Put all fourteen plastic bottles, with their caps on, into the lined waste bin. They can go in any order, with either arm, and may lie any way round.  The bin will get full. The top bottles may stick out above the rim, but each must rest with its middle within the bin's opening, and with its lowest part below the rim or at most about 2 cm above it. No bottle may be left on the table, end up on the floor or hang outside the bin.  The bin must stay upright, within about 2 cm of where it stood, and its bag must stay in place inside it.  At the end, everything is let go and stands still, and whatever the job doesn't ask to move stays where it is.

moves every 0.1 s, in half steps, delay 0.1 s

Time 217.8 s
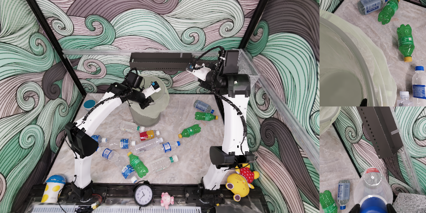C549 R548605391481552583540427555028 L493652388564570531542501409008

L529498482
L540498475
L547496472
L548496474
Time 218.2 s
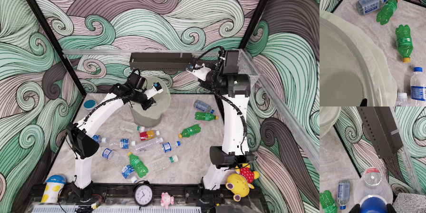C549 R548605391481552583540427555028 L497652385563571531542502409009

L549496478
L544496482
L539496484498498494500
L533496486498498494500
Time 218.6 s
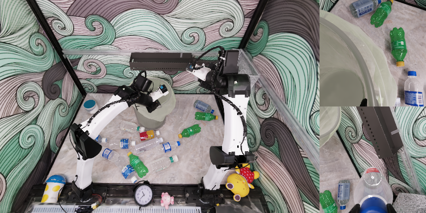C549 R548605391481552583540427555028 L504652381563571531542502409009

L528496489498498494500
L529496491498498494500
L530496490498500494500
L529494491498500494500
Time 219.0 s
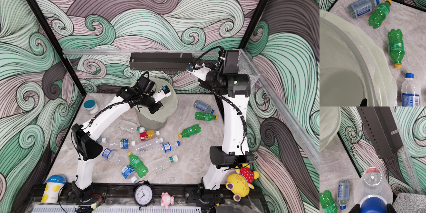C549 R548605391481552583540427555028 L506652380563571531542503409009

L527494491498500494500
L524494490498500494500
L520494492498500494532
L517494493498500494532
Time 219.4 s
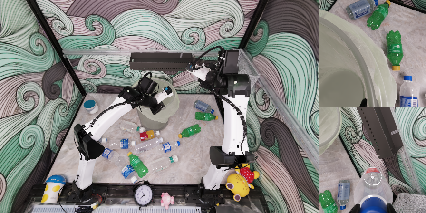C549 R548605391481552583540427555028 L508652379563571531543502410015

L514496497498500494519
L509496501
L507496501
L507496501
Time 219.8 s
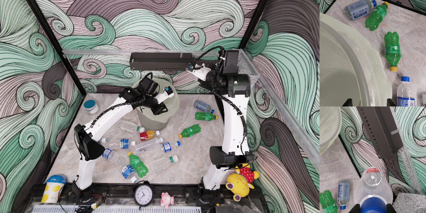C549 R548605391481552583540427555028 L509652378563571531543501410040

L507498501
L505496502
L505496502
L503496503
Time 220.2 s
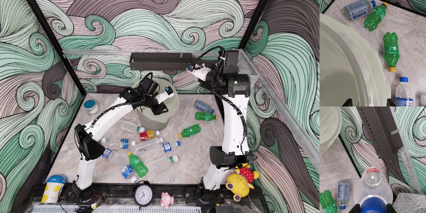C549 R548605391481552583540427555028 L510652378564571530543500410040

L503498503
hold
hold
hold
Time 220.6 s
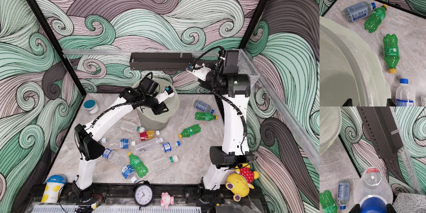C549 R548605391481552583540427555028 L510652379564570530543500410040

hold
R500500500498500501504 L480480493
L461460488
R494498500 L436442487502498499540
R490498502 L419428486504494498540
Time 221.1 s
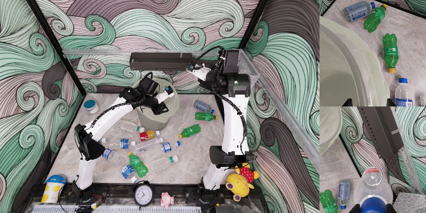C549 R548605391481553583540427555028 L510651378564571530542499409049

R486498502500498500500 L411420489506494500536
R460498501502492499500 L406420487506492500515
R430498498502486499500 L404432483504490500508
R409496498504482498500 L404444483503488503500
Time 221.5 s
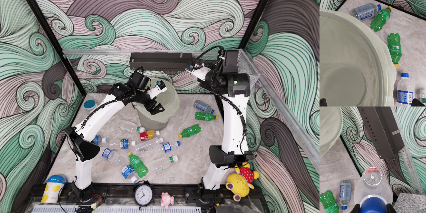C549 R545605391479553582540428556028 L500643379564569534547500412093

R405496500504482500500 L398456477502486504500
R410496502506484500500 L397468471500484504500
R412496506507486501500 L396480467497482508500
R411498508507486501500 L397484469496478506500
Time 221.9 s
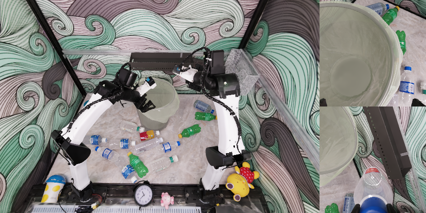C549 R530605389469552579533428561028 L487637377561569538553500415093

R409498509507486501500 L395488471496476506500
R409498509507486501500 L394496472496472506500
R409504511504488505500 L394496472498470505500
R409506511503488507500 L394498472498470505500
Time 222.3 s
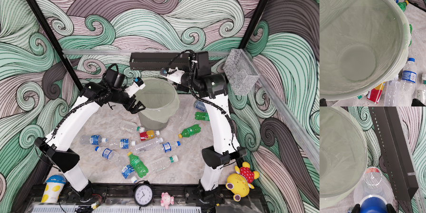C549 R515607388461552576527428564028 L474636374556571542561499421093

R412504512504490509500 L395498476500470504500
R420520520497494510500 L395500476500468504500
R427538528489498511500 L397506475500466504500
R436550533483500511500 L401508474501468502500
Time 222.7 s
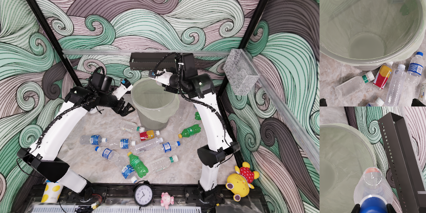C549 R502611389454553571525431568028 L460636371549572548571498430093

R447560539479504513500 L401508474503468501500
R455560538478506515500 L401506474504466500500
R460558534478506515500 L403504475505466502500
R461564537478506515500 L403506475505466502500
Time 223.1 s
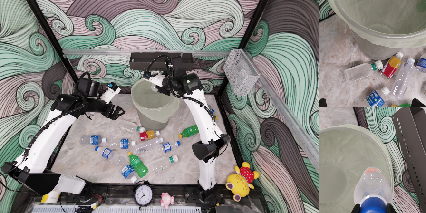C549 R496622394454560565530441575028 L446638367542573554581497441093

R463574541475506512500 L403508475505466502500
R466580544475506512500 L405514474505466502500
R467582541477502507500 L406514471505466502500
R471576534482498503500 L406514471507464501500
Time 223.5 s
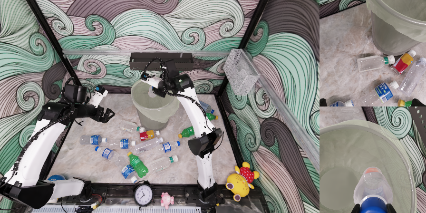C549 R491637400453568556535456583028 L432640363532572562590497456093

R474572532486496502500 L406514471507464501500
R480572530490492496500 L418512473506468504500
R483574528493488488500 L430510477506474504500
R485580528495484483500 L440510479506476504500
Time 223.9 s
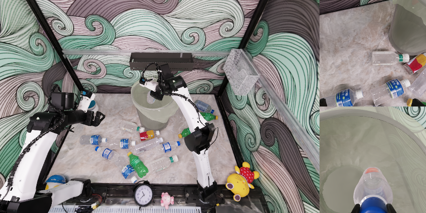C549 R488648404454574550533463587028 L421642360524570567595498469093

R488586524500478474500 L456510483503482503500
R495584515502474469500 L472506485502488504500
R499560509504478472500 L483504490502492504500
R500558506505482476500 L484504492502494504500
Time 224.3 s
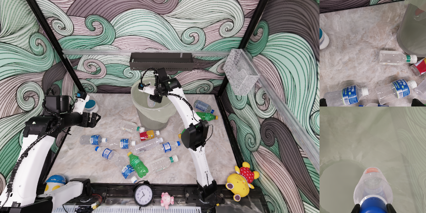C549 R487660407457579544523462590028 L416642359519570569597498475093

R502560504504484479500 L485504491502494504500
R501556502504486483500 L485504491502494504500
R500528504510488487500 L488504492502496504500
R495504509514490492500 L491502493
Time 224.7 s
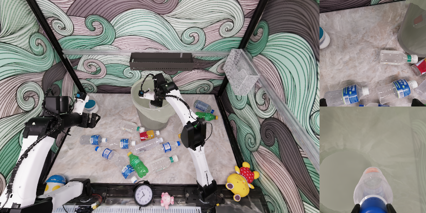C549 R488673407463585538513464592028 L415643359518569570597498476093

R495490509516492496500 L495502498
R496486506516494496500
R499486503513494495500
R498484501513494495500
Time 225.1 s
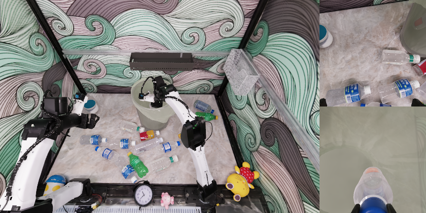C549 R489679408465585539510462592028 L414643358517569570597499478093

R496474502514494497500
R496476500512494497520
R495474498513494499520
R495474498511496500513
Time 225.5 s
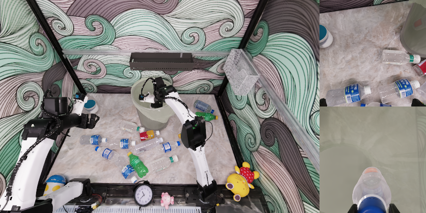C549 R489679409465585540509461592047 L414643358517569570597499478093

R496474495508496499500
R495470498510496498500
R495470498510496498500
R495470498508496499500
R494470496508496499500
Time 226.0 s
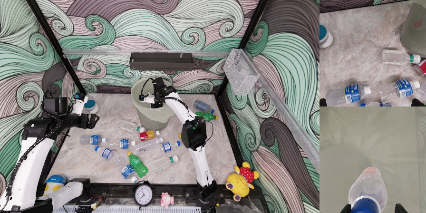C549 R489680409465585540508460591047 L414643358517569570597499478093

R494472496508496499500
R494472496507496501500
R495480498
R498492501
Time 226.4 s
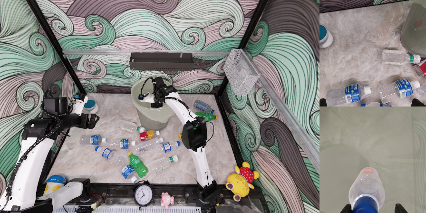C549 R488676408465583542507457590047 L414643358517569570597499478093

hold
R499506503
R499506503
R499506503
R498506501
R498508501
R500508500
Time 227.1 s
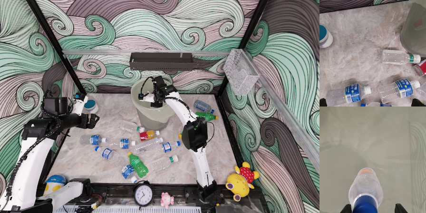C549 R488675408464583543506456590047 L414643358517569570597499477093

R500508500
R500508500
R500508500
R502478499501502502500 L500510506493492494500
R502448499506506504500 L503518512487486488500
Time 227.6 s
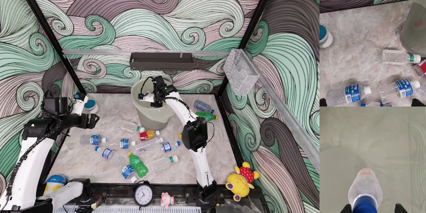C549 R488675408464583543506456590047 L414643358517569570597499478093

R502444499506506504500 L503520512486484486500
R509438507507510508500 L503516512486482486500
R514434514508514510500 L505508507488484486500
R520422522512518514500 L507508506487482484500
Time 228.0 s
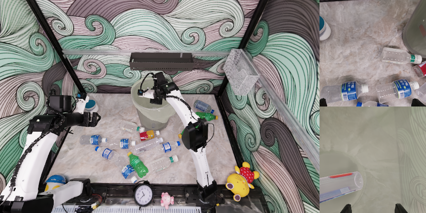C549 R487664410461578549510450586047 L414648361515574565599493485093

R516442517509516511500 L505502502490486487500
R526446515508518510500 L505500502491486489500
R534438514511518511500 L506498504491484489500
R539414516516520513500 L507502506488482487500
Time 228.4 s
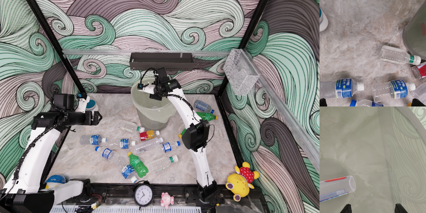C549 R487656412458572555516446583047 L414650362515577562599488491093

R535420512515518511500 L506502504491486489500
R542404502518518512540 L505502502490484487500
R548402491516518513540 L505502502490484487500
R557394487516520513525 L507506506488482486500
